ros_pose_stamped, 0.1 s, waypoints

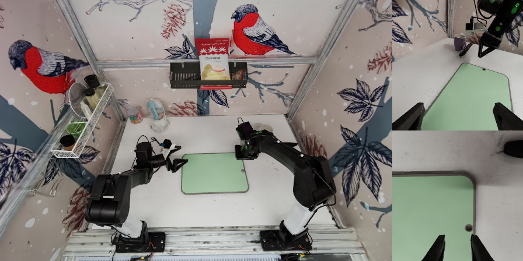R 361 -167 101, 25 6 -97, -1 -100 -7, 29. L 343 135 161, 39 -90 -19, -91 -41 10, 82. Camera -119 58 895, 64 1 -77, -1 -100 -2
right_pose: {position: {x: 0.3608, y: -0.1668, z: 0.1010}, orientation: {x: -0.991, y: 0.007, z: -0.127, w: 0.033}}
right_gripper: {position: 0.0291}
left_pose: {position: {x: 0.3434, y: 0.1348, z: 0.1607}, orientation: {x: 0.663, y: -0.391, z: 0.515, w: 0.377}}
left_gripper: {position: 0.0815}

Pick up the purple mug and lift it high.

right_pose: {position: {x: 0.3777, y: -0.1928, z: 0.1287}, orientation: {x: -0.992, y: -0.017, z: -0.112, w: 0.054}}
right_gripper: {position: 0.0321}
left_pose: {position: {x: 0.3298, y: 0.1598, z: 0.1994}, orientation: {x: 0.573, y: -0.425, z: 0.596, w: 0.369}}
left_gripper: {position: 0.0887}
